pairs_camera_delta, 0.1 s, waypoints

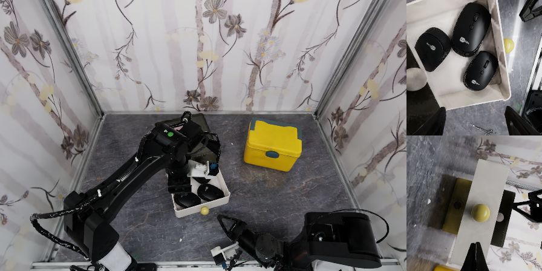R 62 279 776, -72 -45 53, -24 -55 -80, 0. L -63 153 749, 9 59 80, 5 80 -60, 67. Camera 886, 1 -63 -78

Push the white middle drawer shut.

R: position x=+0 y=+0 z=+0 rotation rx=-0.3 ry=-0.1 rz=+0.1 | L: position x=-101 y=+22 z=-2 rotation rx=+2.0 ry=-15.3 rz=-29.2 grip=-1
